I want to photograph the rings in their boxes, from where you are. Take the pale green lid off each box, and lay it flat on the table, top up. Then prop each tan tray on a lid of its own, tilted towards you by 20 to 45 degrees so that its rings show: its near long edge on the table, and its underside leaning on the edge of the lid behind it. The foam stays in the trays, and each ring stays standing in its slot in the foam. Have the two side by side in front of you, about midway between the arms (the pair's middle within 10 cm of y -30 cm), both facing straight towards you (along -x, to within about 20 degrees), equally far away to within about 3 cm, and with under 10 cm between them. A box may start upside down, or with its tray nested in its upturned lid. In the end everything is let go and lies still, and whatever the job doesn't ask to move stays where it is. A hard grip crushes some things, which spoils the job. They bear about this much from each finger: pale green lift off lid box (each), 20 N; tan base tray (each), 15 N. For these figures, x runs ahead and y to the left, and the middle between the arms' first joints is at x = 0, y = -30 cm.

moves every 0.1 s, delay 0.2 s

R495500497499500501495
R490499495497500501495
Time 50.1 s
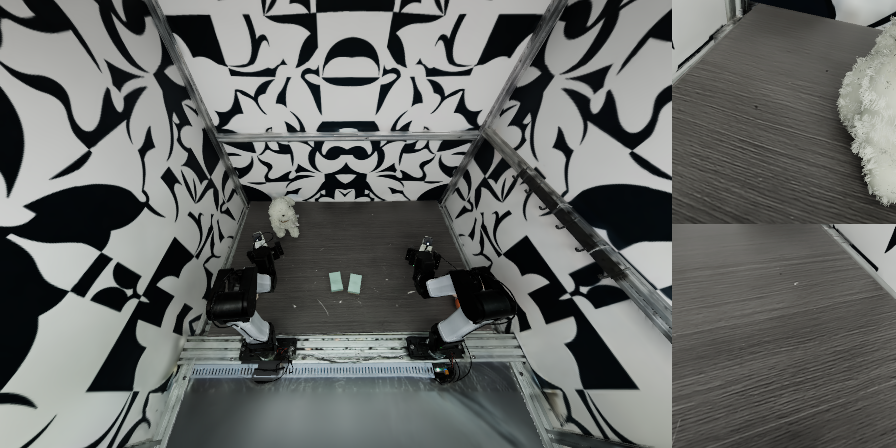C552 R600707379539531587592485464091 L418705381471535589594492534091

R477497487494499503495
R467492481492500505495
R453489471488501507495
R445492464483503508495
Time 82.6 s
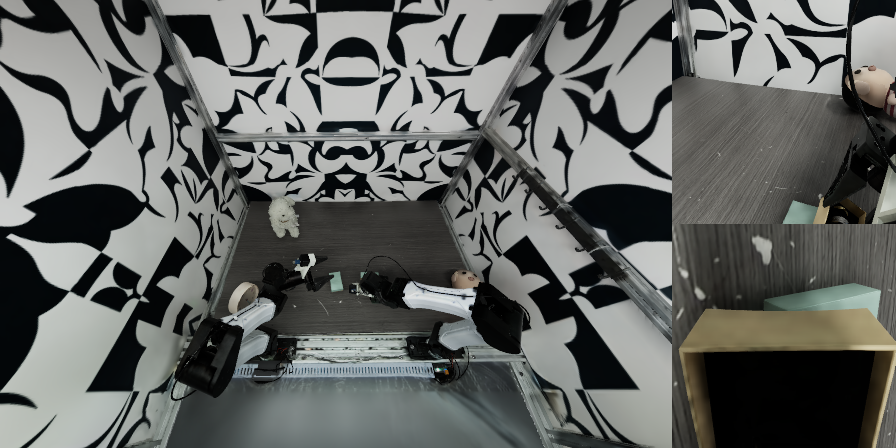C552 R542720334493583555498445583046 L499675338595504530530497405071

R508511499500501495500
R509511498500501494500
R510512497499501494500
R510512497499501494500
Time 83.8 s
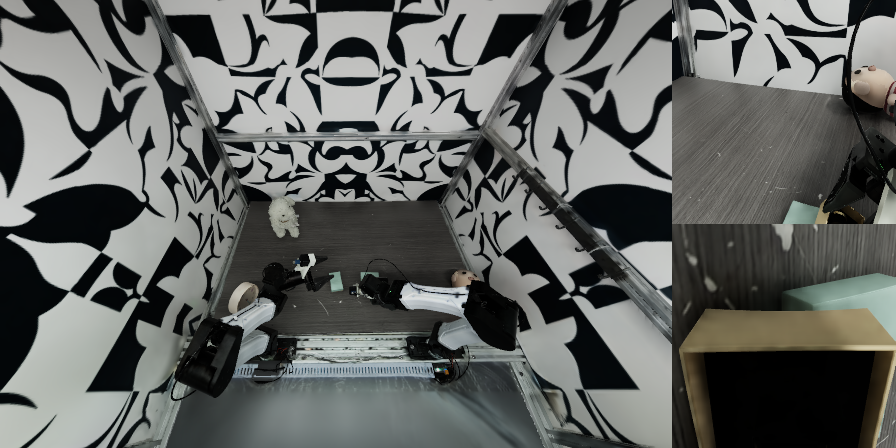C552 R544722334497582556497443582053 L499675338595504530530497405071

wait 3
R500499501
R500499502
R499492500 L501501500498498501500
R497486498 L501503500497496502500
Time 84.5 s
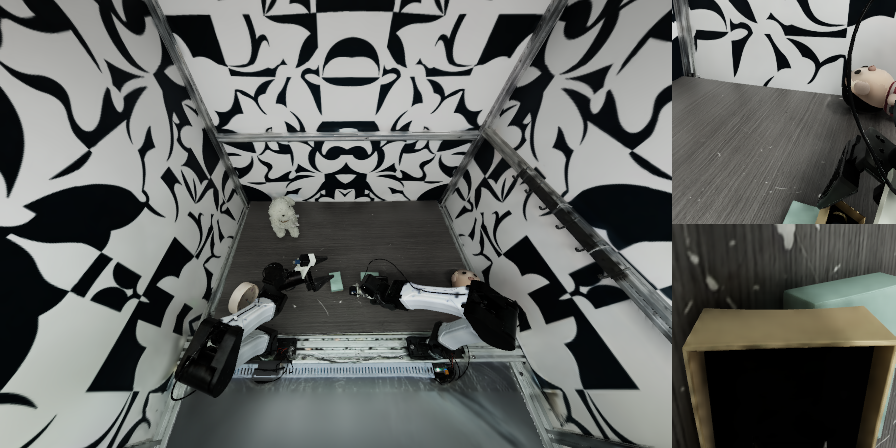C552 R544723334497583556497444583063 L499675338595504530530497405071

R495476496 L502506499492492504500
R492466497 L504512500488488506500
R490466498501499506500 L506519500482481510500
R492471500500498509500 L505526503476475514500
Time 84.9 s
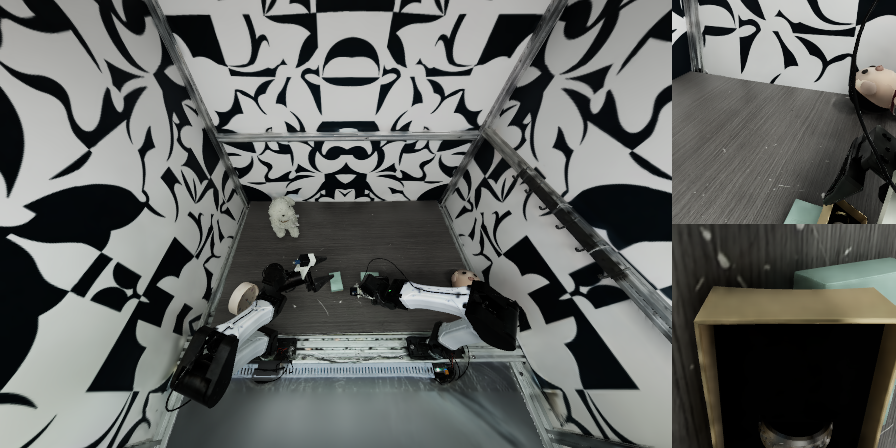C552 R544720332499584555495445584063 L499675337594507534535494406071

R494477502496496515500 L503531506471469517500
R491478504493493521500 L499532511468463519500
R488474508491489530500 L496535511466459521500
R482473508490485537500 L492536511466457522500
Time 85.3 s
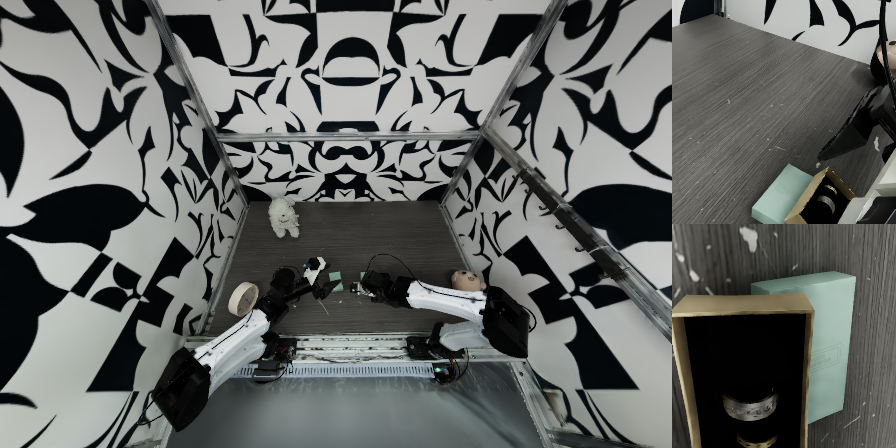C552 R543712333489584553501447585063 L504681333584527547552480417071

R476470508489481543500 L489533510467456522500
R470465507489478548500 L487533508468455522500
R465461506489475551500 L486531504470456521500
R464456504491474553500 L487526499471457520500
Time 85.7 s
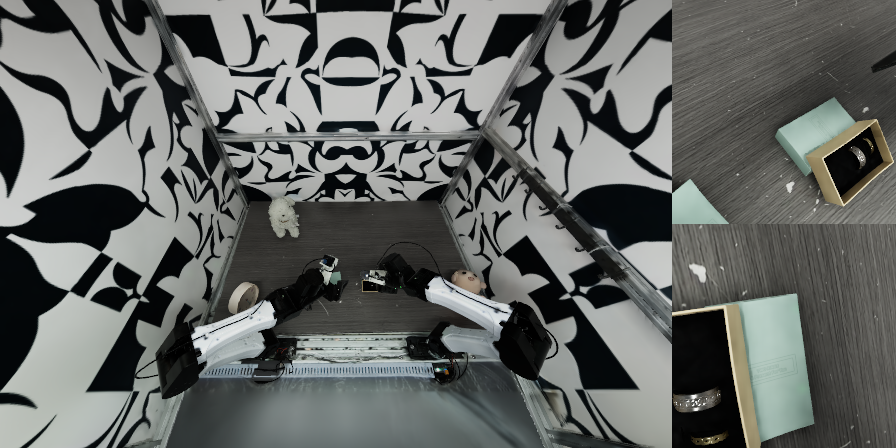C552 R542706338458581542515460591063 L506692334555562555582472449071

R463453503492474554500 L487523497473460518500
R466451501492474555500 L488523494474463518500
R470449500493475554500 L486520491478468517500
R474447501493477553500 L487517489481473515500
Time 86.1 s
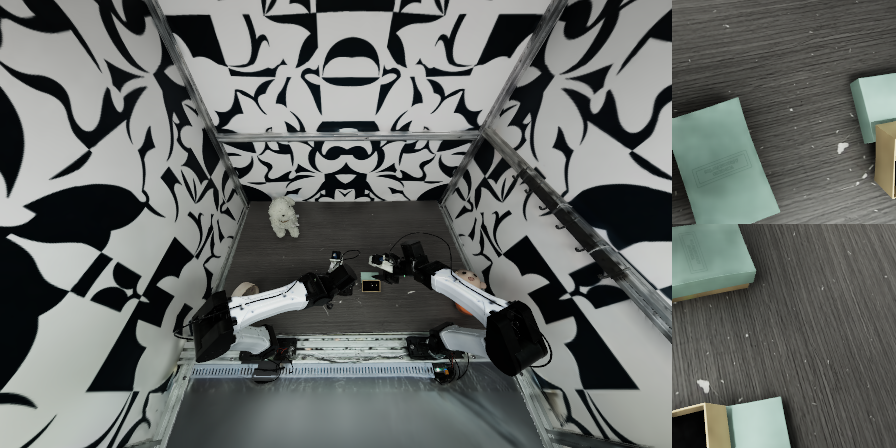C552 R536697343421555525517481597063 L506700334523585548597480490071

R479448500496479546500 L488511489486481512500
R485449499499481540500 L490507489489486509500
R491453497503484531500 L491504491493492507500
R495458496505487524500 L494502493496495505500
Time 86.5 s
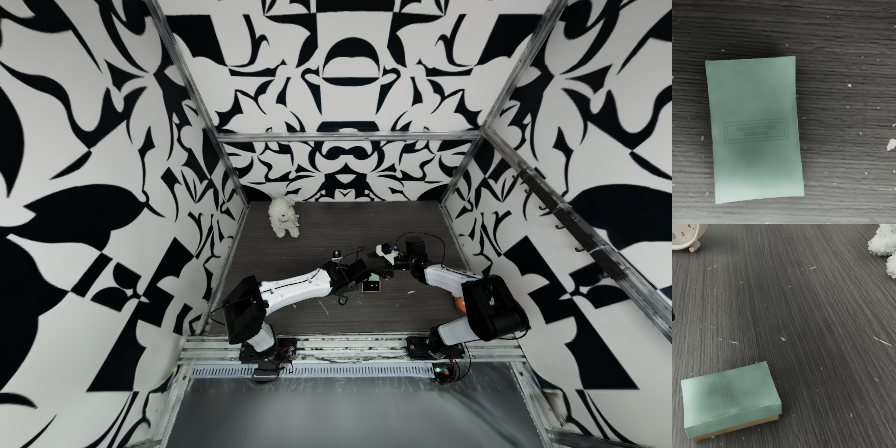C552 R529689345402518509510502600063 L504704332505593537598490514071

R498466494506490516500 L495502495497498504500
R501473493507493510500 L497501496498499504500
R502477492508495506500 L498501497499499504500
R502485494506497504500 L499500498499499503500
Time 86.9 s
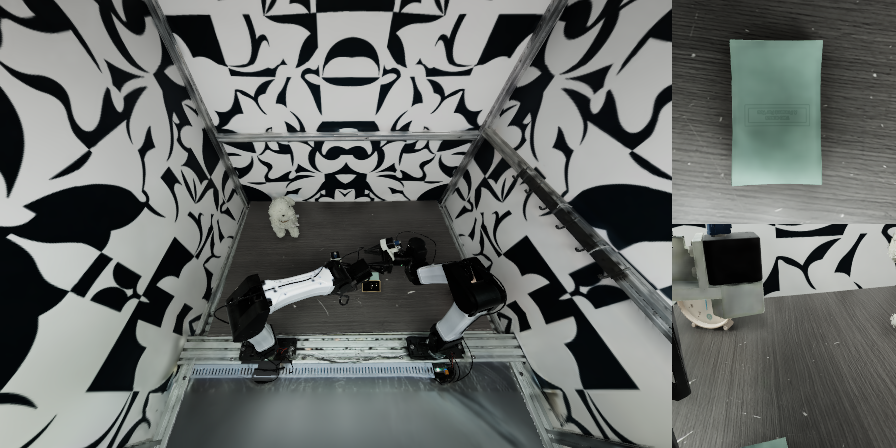C552 R528681346400499502502504600063 L503704330502594535598492518071

R502491495504498502500
R502495497503498501500
R502498498
R501499499
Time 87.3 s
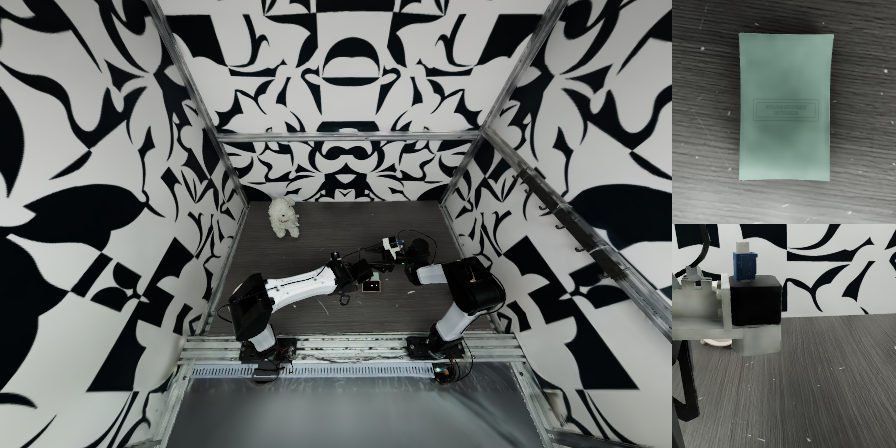C552 R528678344400496499499500600063 L503704330499594533598494519071

hold
hold
hold
hold
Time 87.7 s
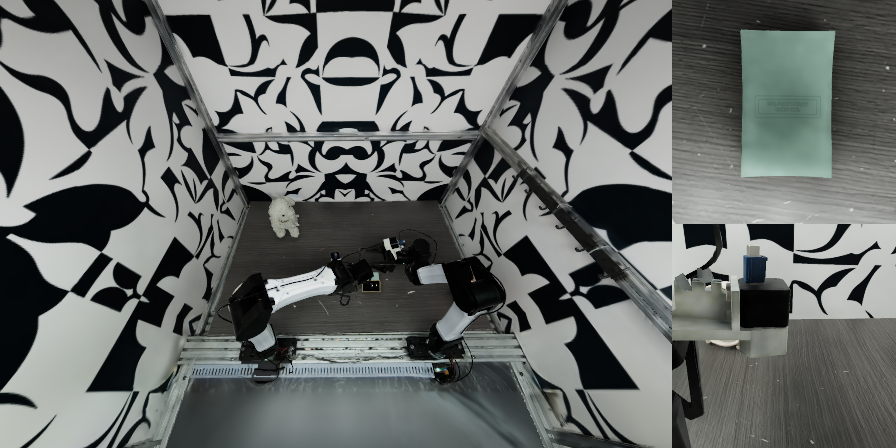C552 R528678344400496498498498600063 L503704330499594533598495519071

L499508506494501499500
L499516511488501498500
L499530518477502496500
L499540523469502493500
L503539518471504491500
L506535508476505491500
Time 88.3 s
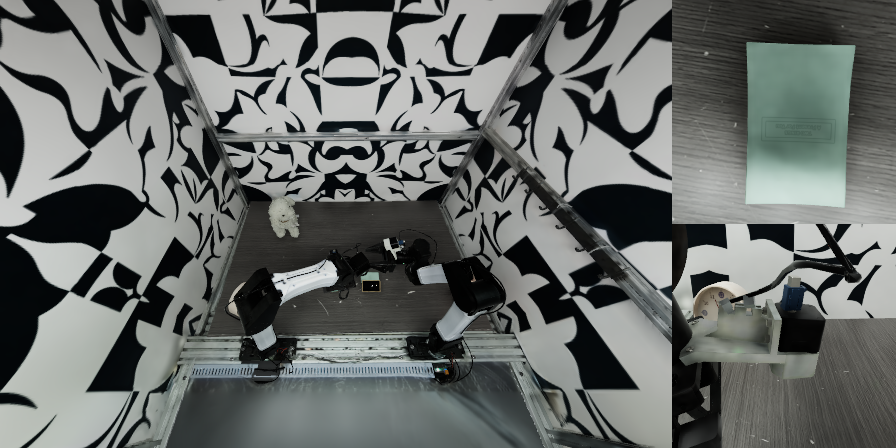C552 R528678344400496498498498600063 L500712335497598517597499523071

L509523498485506491500
L511516496492506492500
L509510497496504493500
L505510498497502495500
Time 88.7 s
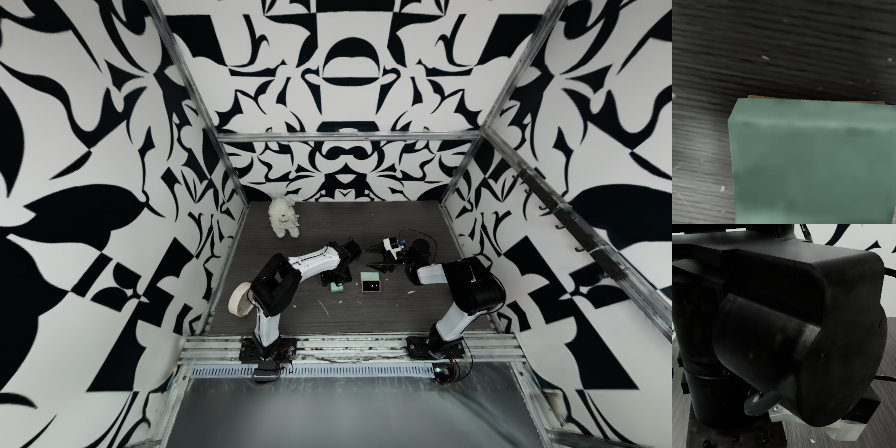C552 R528678344400496498498499600063 L501721337502600499598499521071

L501510497497502497495
L499510496497501498495
L498509495497501499495
L497508495496501499495
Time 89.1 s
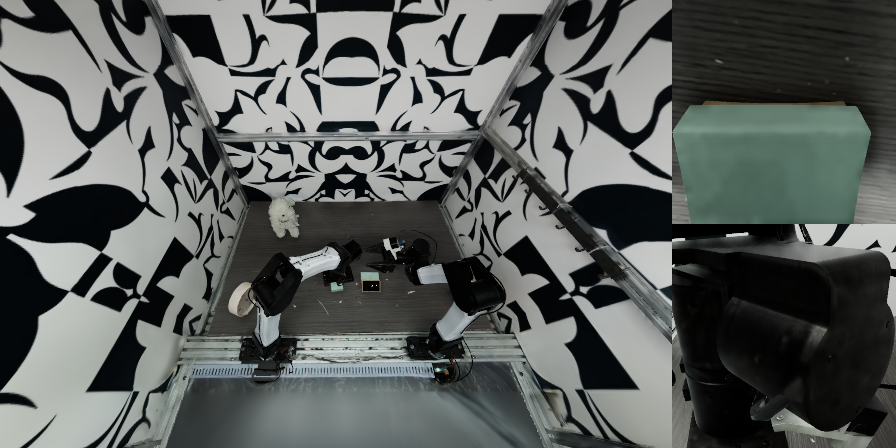C552 R528678344400496498498499600063 L503722338505600500598495520067

L497508495496501499495
L497508495496501499495
L497507496497500499495
L498504498498500499495
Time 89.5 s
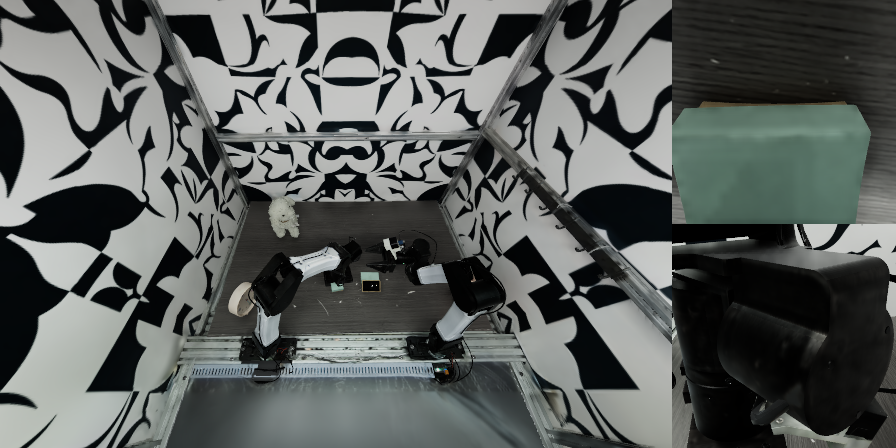C552 R528678344400496498498499600063 L503723338505600498598495519061

L500501499499500499495
L501500500500500500495
L500500500500500500495
L500500500500500500495
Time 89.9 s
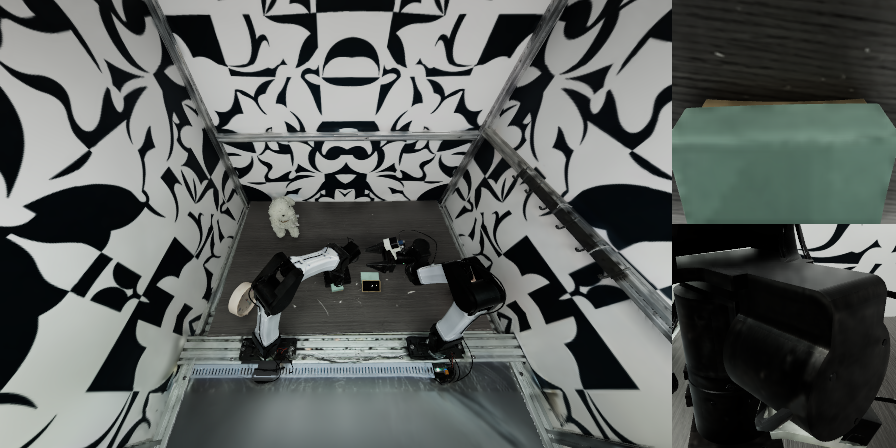C552 R528678344400496498498499600063 L502724337506600496598495519054

L500500500500500500495
L500500500500500500495
L500500500500500500495
L500500500500500500495
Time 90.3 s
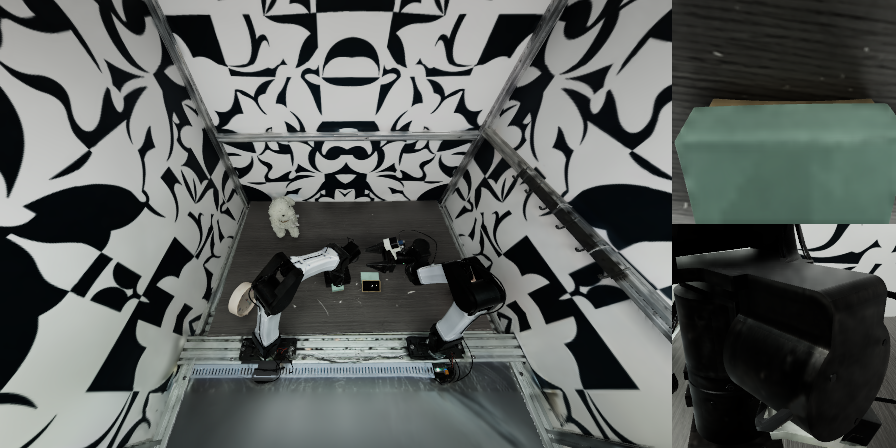C552 R528678344400496498498499600063 L502724337506600496598495519050

L500500500500500500509
hold
hold
hold
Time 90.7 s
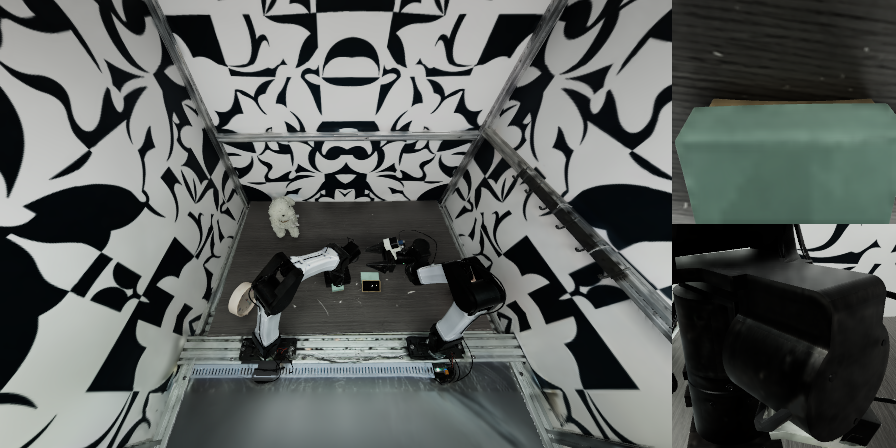C552 R528678344400496498498499600063 L502724337506600496598495519050

L500496500
L500492500
L500486500
L500479500
L500476500
L501475501
L500479501
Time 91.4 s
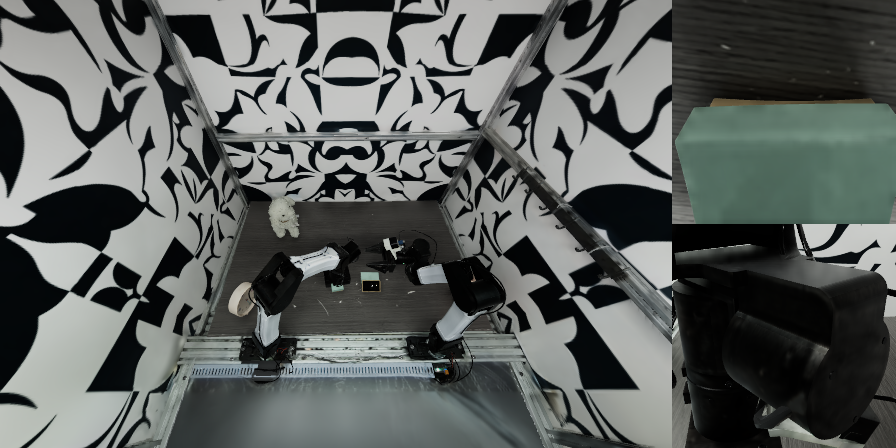C552 R528678344400496498498499600063 L502722337505600495598496519050

L500481501
L501483502
L502483502503500498500
L503483503503500498500
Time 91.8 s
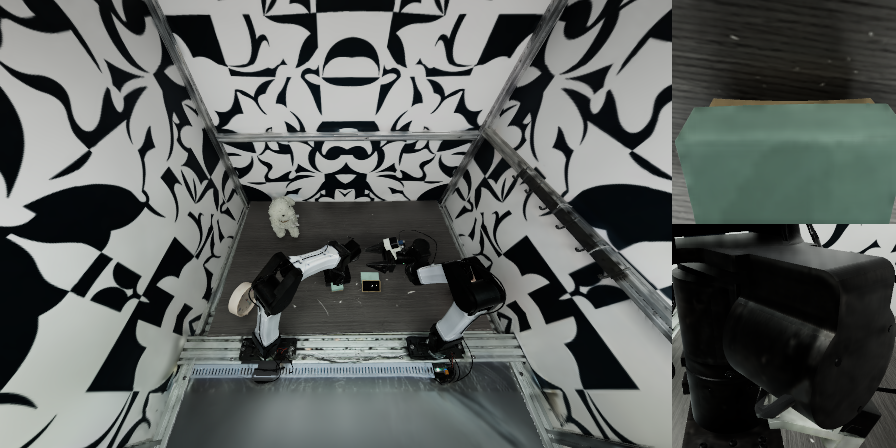C552 R528678344400496498498499600063 L501721336504600494598498519050

L503483503503500498500
L503485503503500498500
L501489502
L500496500
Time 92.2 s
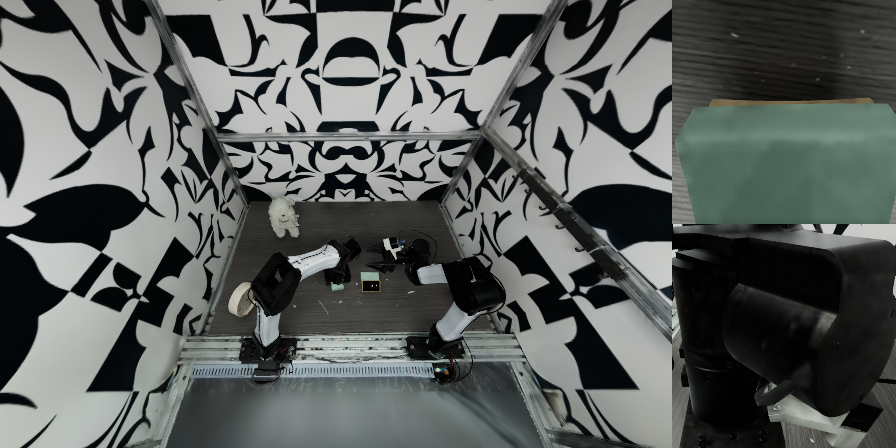C552 R528678344400496498498499600063 L502718337505600496598496519050

hold
hold
hold
hold
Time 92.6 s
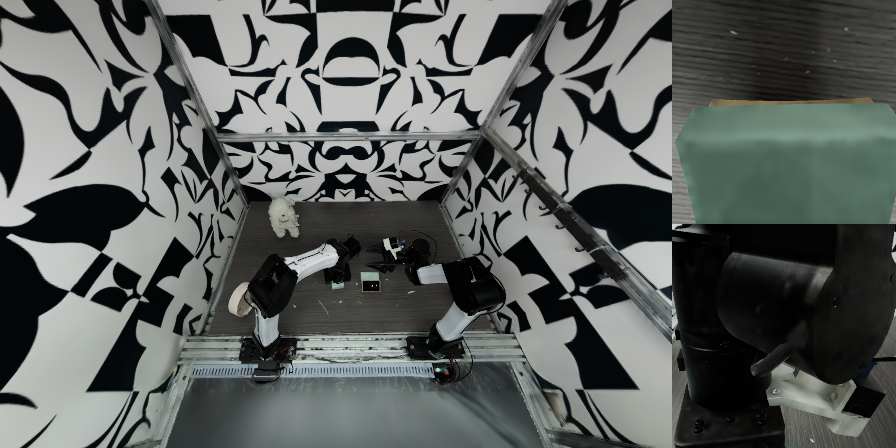C552 R528678344400496498498499600063 L502717337506600496598495519050

R501497500500500500509 L501495502
R501495500500500500509 L502489503
R501492500500500500505 L503479504
R502488500 L503474503500501500500
R502486499 L501479501502503499500
R502486499 L499485499503505498500
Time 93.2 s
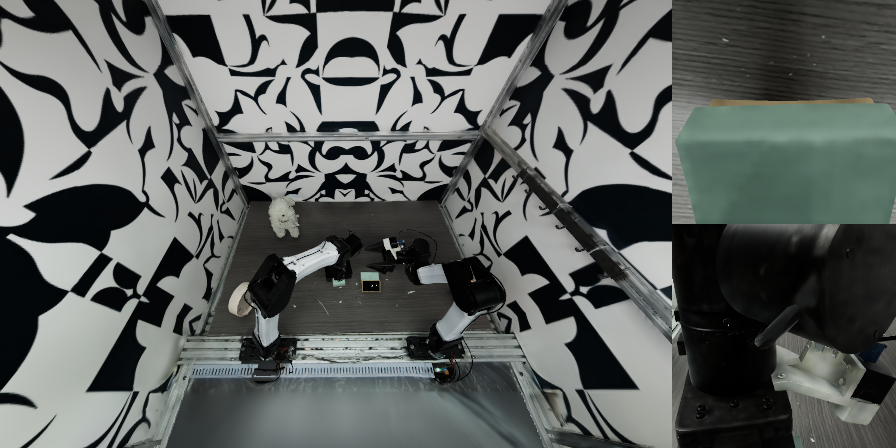C552 R528677344400497498498500600071 L504711339507600498598493519050

R502490499 L498490499507510495500
R502494499 L500491500511513491500
R502495499 L503493503517518487500
R502495499 L508492507521521483500
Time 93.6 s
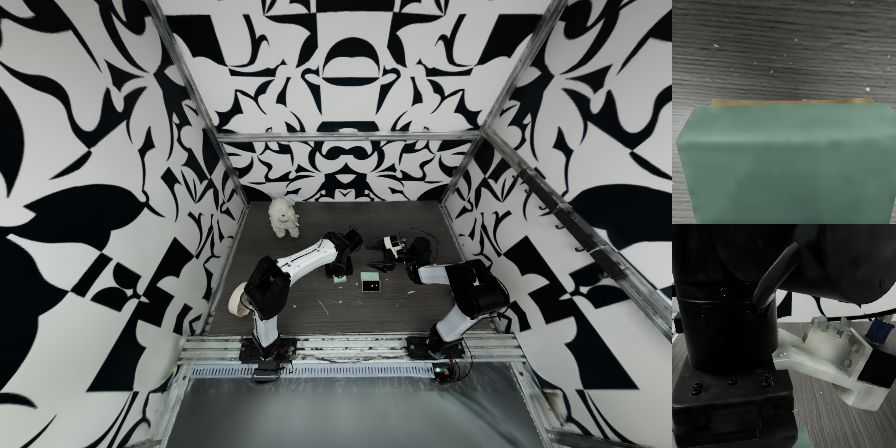C552 R528675344400496498498499600071 L504706339512599503598488513050

R502495499 L514489512526526479500
R501496499 L518486515530529476500
R501498499 L522483518532531473500
L524480520534532471500
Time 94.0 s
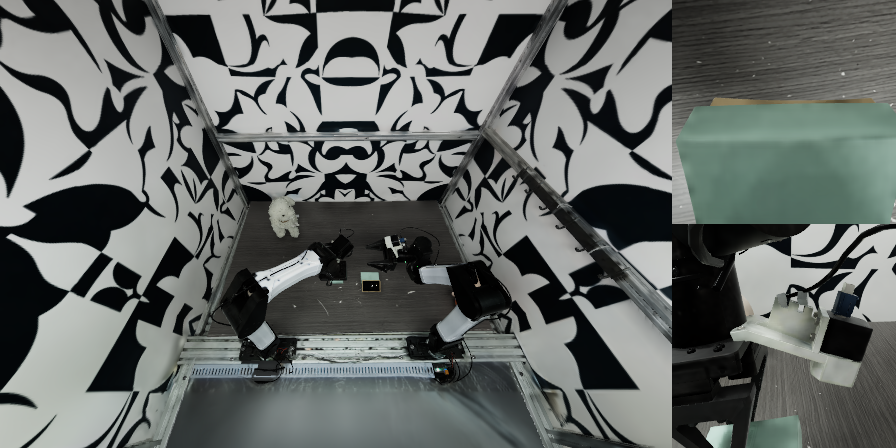C552 R529674344400496499499498600071 L503704338528594517596474488050

L527476521535533470500
L529473519536534470500
L529468517537536469500
L529465515539536468500
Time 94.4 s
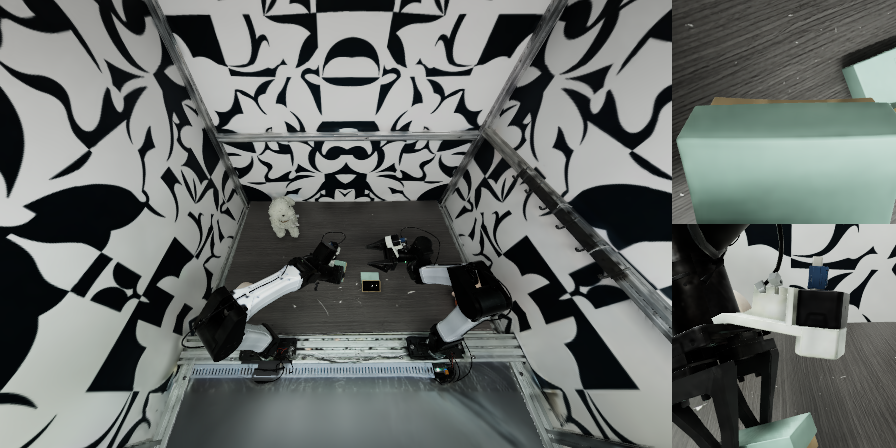C552 R529674344400496499499499600071 L505703343555579529580460456050

L528462512540537467500
L527459508541538467500
L525459505541537468500
L522461501540537469500
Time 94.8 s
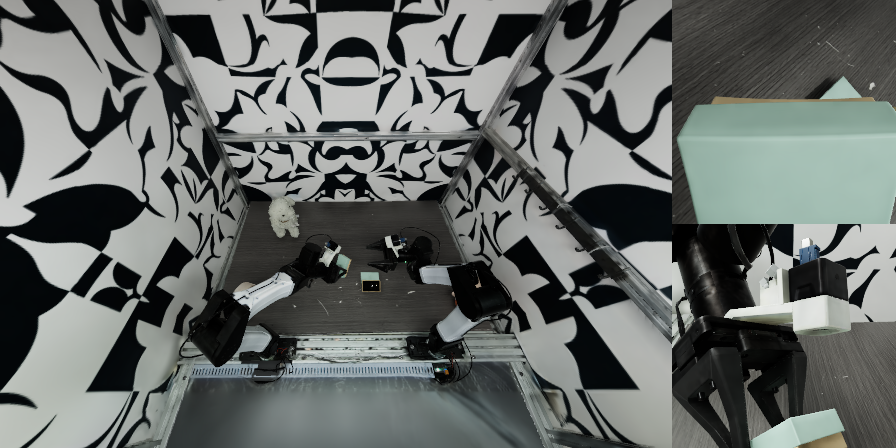C552 R529674344400496498498499600071 L511698348580553528553459425050

L518463497538534471500
L514464493537532474500
L510466490533527477500
L507468489530523480500
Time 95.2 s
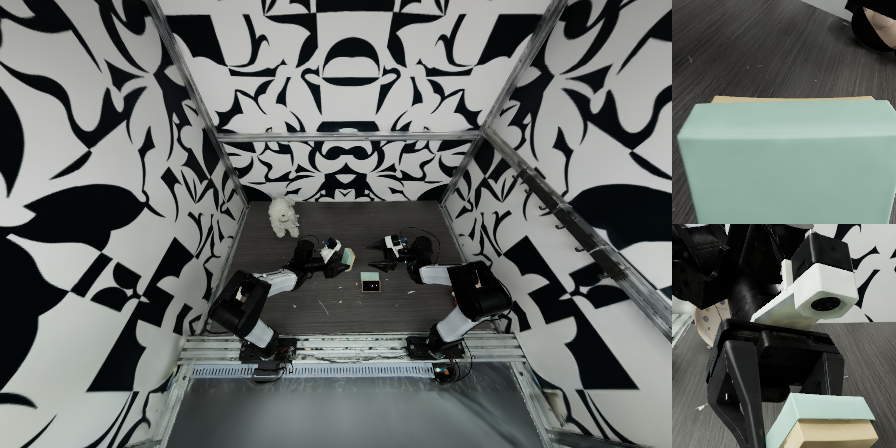C552 R529674344400496498498499600071 L517693352596525514521471407050

L504471490525518484500
L502474492520514488500
L500479493515510492500
L499486493511507495500
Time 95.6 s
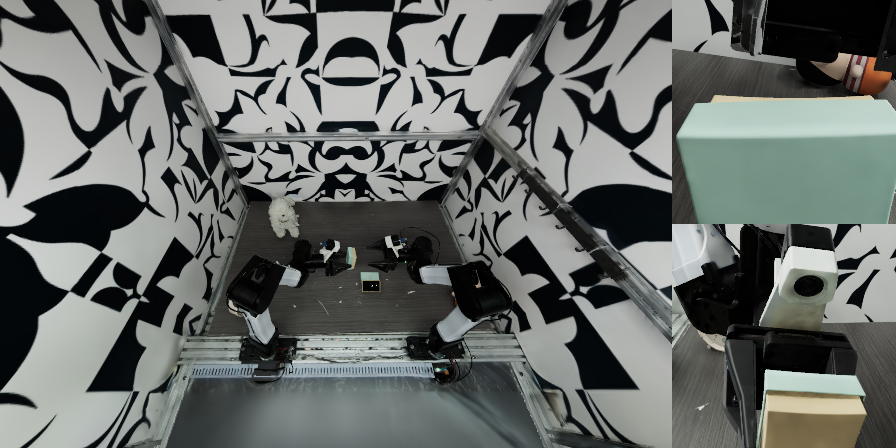C552 R529674344400496498498499600071 L519687351600509501502488401050

L498493494507505496500
L498497496505503497500
L498498497504503498500
L498499497503502499500
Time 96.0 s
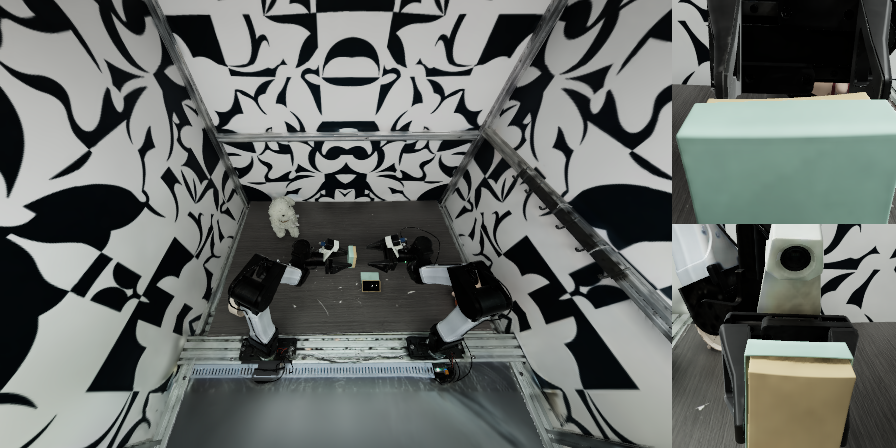C552 R529674344400496498498499600071 L520683350600505497498494400050

L499498497503501499500
hold
hold
L500502500
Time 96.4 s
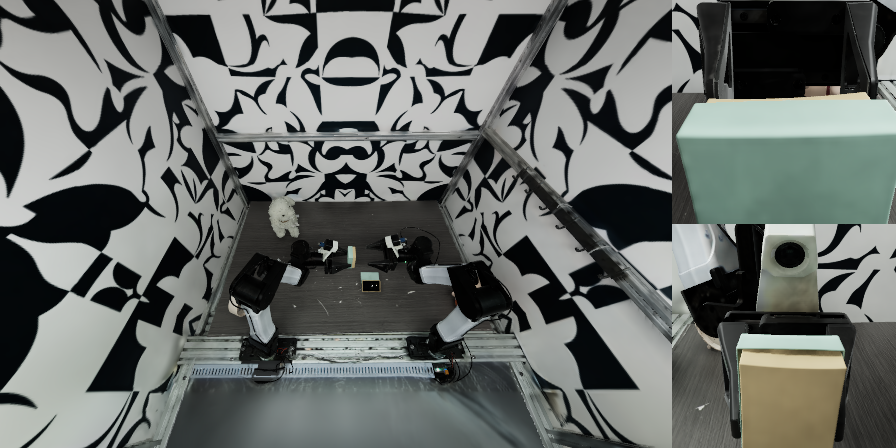C552 R529674344400496498498499600071 L520683349600504496496497400050

L500503500
L500504500
L500503500
L500503499
L500502499
L500502499
hold
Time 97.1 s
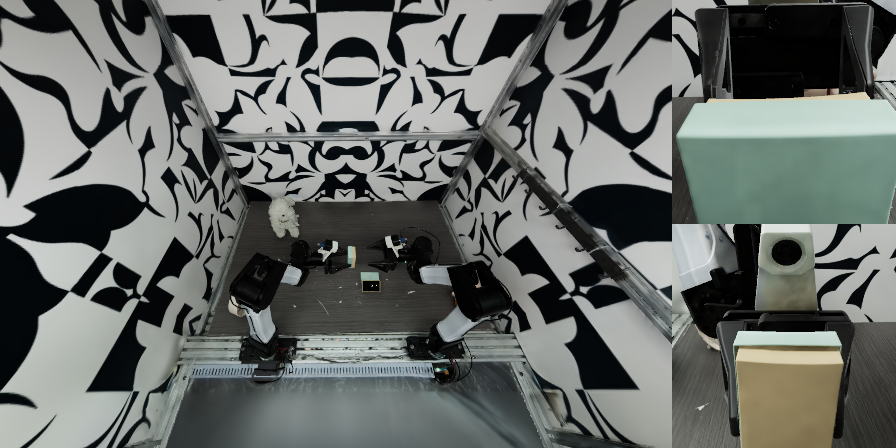C552 R529674344400496498498499600071 L519683349600504496496497400050

hold
R494500501
R488500501
R479500502
R471502503
R472504503
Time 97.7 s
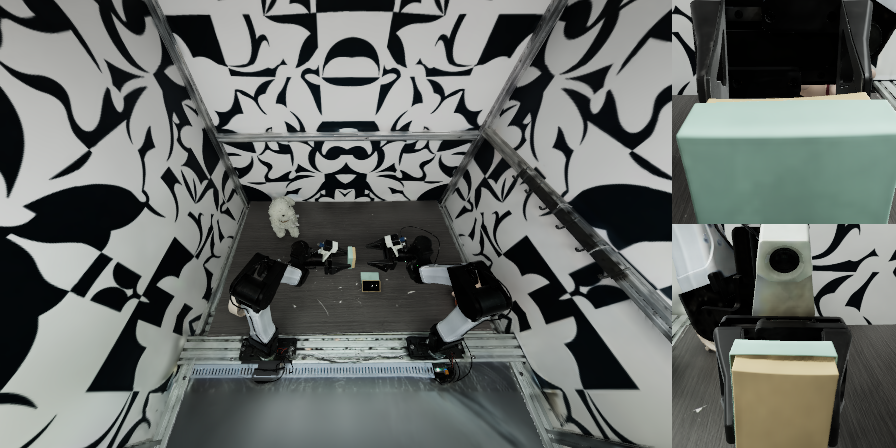C552 R527673344400496498498497600071 L519683349600504496496497400050

R476507505498503499500
R483511505496504499500
R487513505496503499500
R490513504496502498500
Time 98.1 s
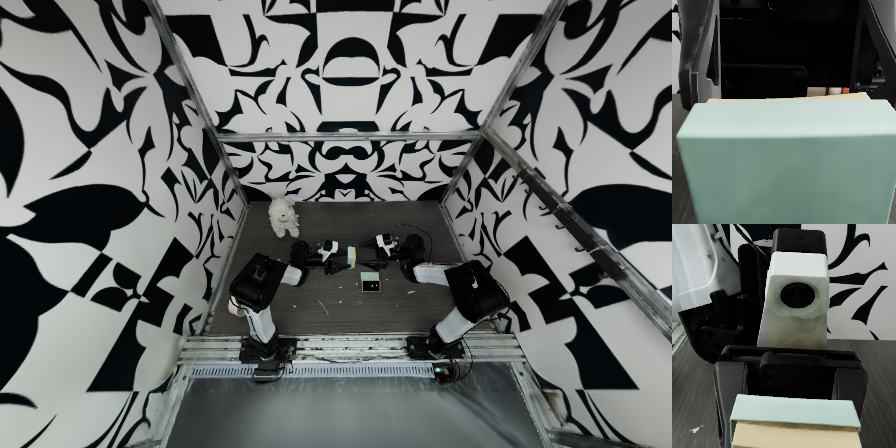C552 R520671343400495497497495600071 L519683349600504496496496400050

R492512504497502498500
R493510503497502499495
R494510503497501499495
R496509502498501499495
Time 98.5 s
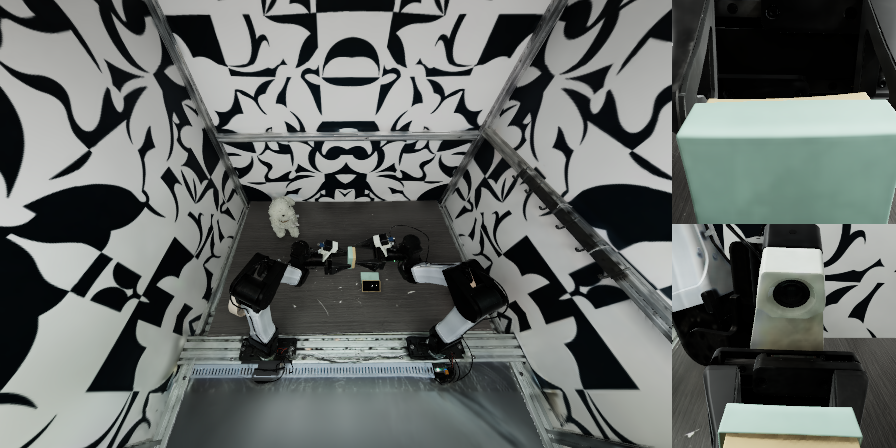C552 R518671344400495498498496600070 L519683349600504496496496400050

R496509502498501499495
R496509502498501499495
R496509502498500499495
R497509501498500499495
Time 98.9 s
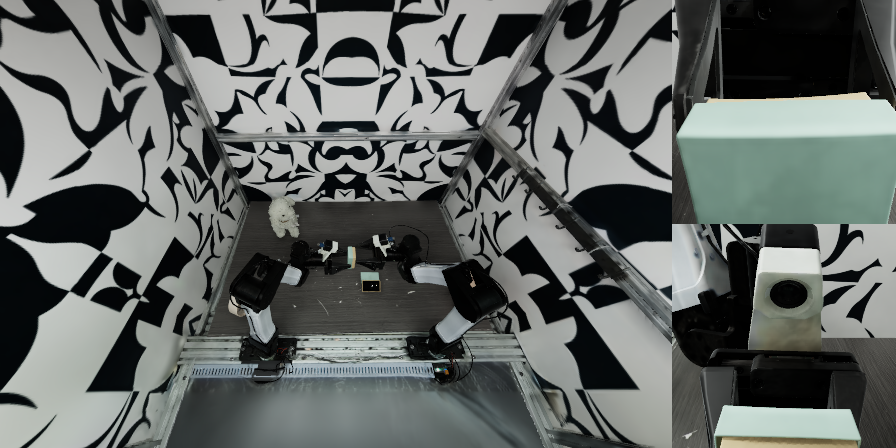C552 R517672344400495499499497600062 L519683349600504496496496400050

R498506501499500499495
R499502500500500500495
R499500500500500500495
R500500500500500500495
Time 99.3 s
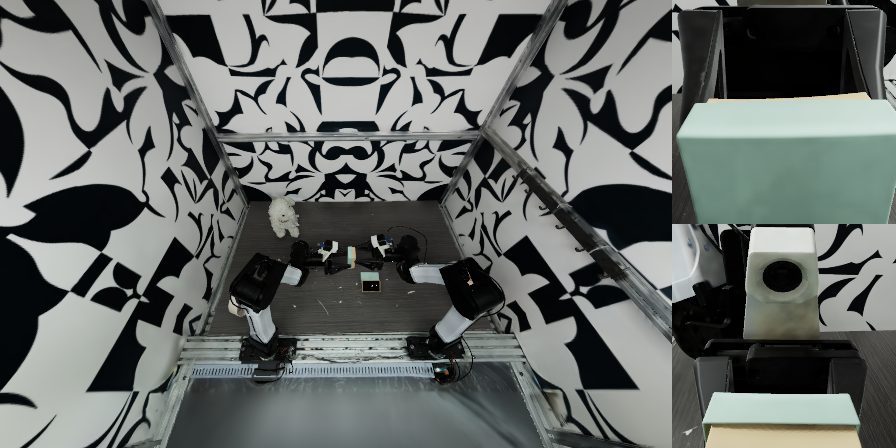C552 R517674344400496499499498600056 L519683349600504496496496400050

R500500500500500500495
R500500500500500500495
R500500500500500500495
R500500500500500500495
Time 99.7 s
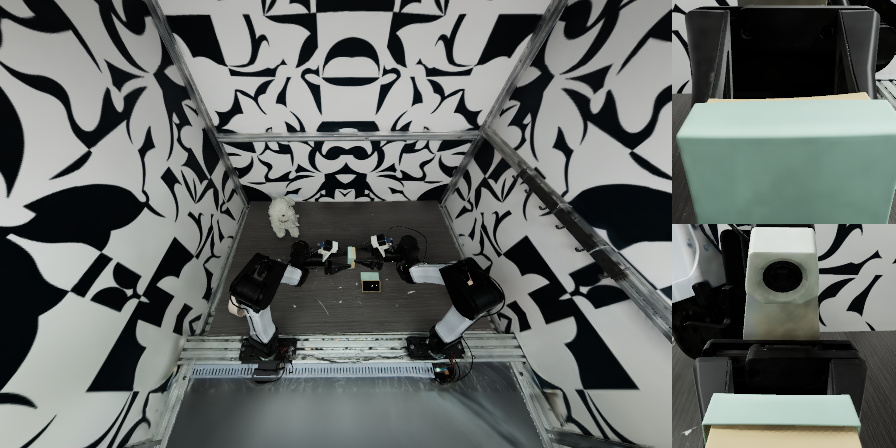C552 R517674344400496499499498600049 L519683349600504496496496400050

R500500500500500500495
R500500500500500500495
R500500500500500500495
R500500500500500500509
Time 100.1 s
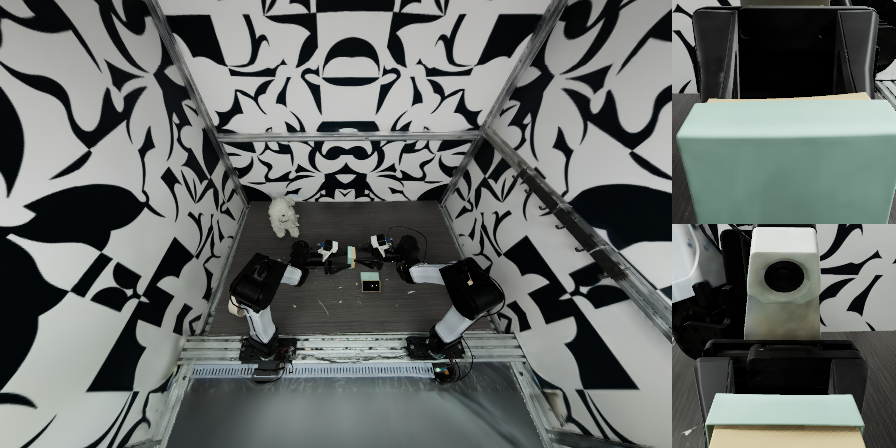C552 R517674344400496499499498600046 L519683349600504496496496400050

hold
hold
hold
hold
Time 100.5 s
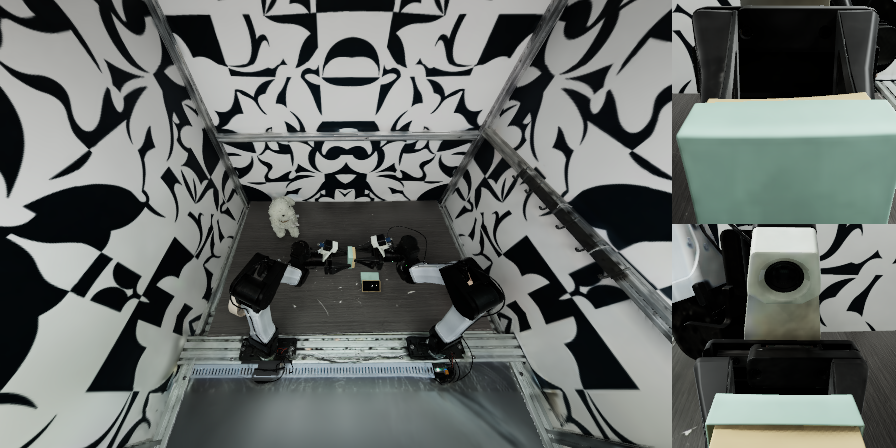C552 R517674344400496499499498600046 L519683349600504496496496400050

R505500500 L495500500
R509500500 L491500500
R517501500 L483500500
R524501499 L476500500
R527500484 L476500499500501501500
R524499468 L481497496
R516497443501497500500 L490499495502502507500
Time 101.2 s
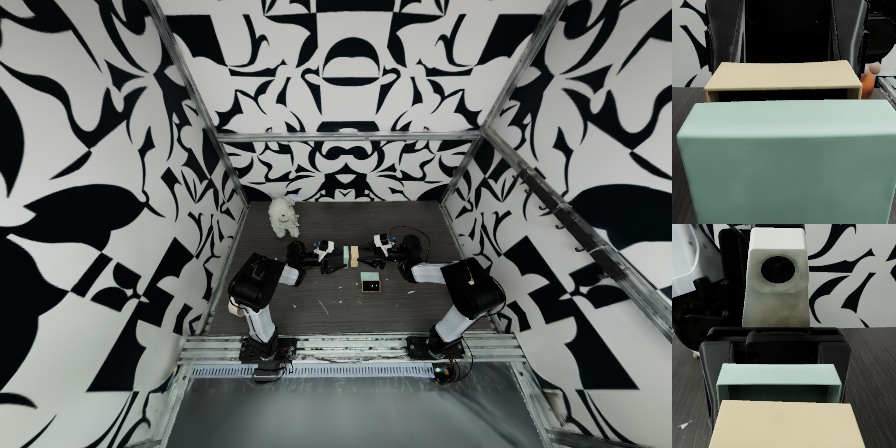C552 R522675346400497502502499600046 L513685350600505498498495400050

R511493430502496501500 L495505495501502514500
R507494434502497501500 L497514496500501525500
R504498445 L499524499499500533500
R503502471 L499540497495499544500
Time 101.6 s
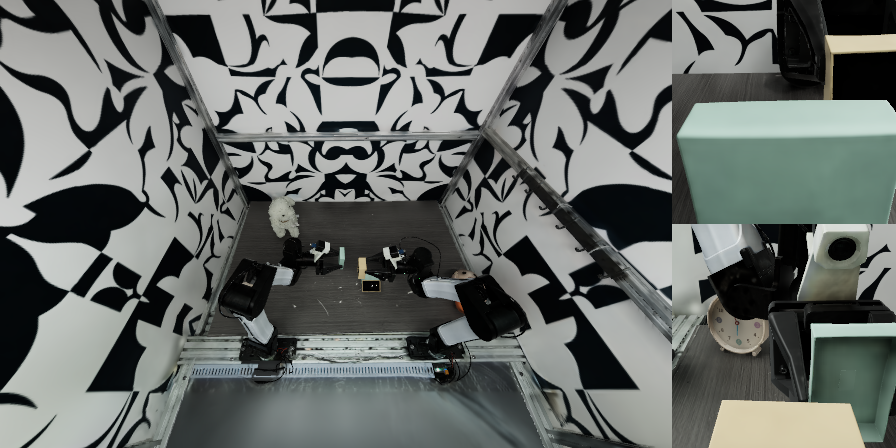C552 R526673326400496498498497600046 L511683349599513496496500400050

R503505488497502499500 L497551492493499553500
R502506498496502499500 L495554486494500561500
R502506499497502499500 L491554483495500566500
R502505498 L485556482494500567500
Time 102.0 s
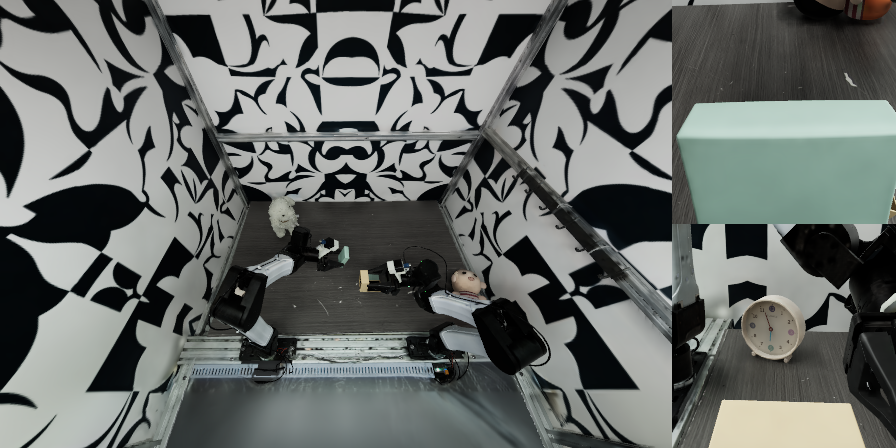C552 R526672320400495498498496600046 L513691353590544500500499400050

R502505498 L479560483492499566500
R502504497 L473560486492496563500
R501501498 L472551489494496559500
L475540492497496551500
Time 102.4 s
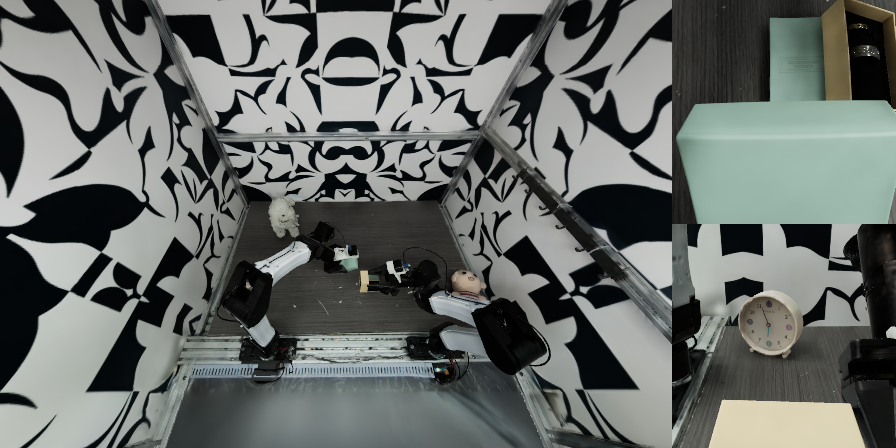C552 R527674320400496499499499600046 L514705349550587497498498400050

L477532495498495544500
L478530496499495533500
L481529497499495525500
L484526497498496516500
